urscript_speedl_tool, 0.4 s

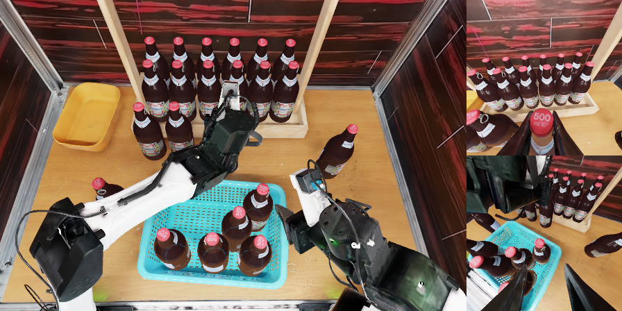R 135 570 208, -40 56 72, 88 0 48, 56. L 11 595 459, 6 28 96, 100 2 -6, 29. Camera 867, 3 88 48, 100 -3 0

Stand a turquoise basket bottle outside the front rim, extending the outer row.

speedl(in_tool([-0.001, 0.006, 0.046, 0.13, -0.01, -0.10]), a=5) # right
rq_move(102) # right
speedl(in_tool([0.017, -0.035, 0.013, 0.16, 0.01, -0.07]), a=5) # left
rq_move(255) # left
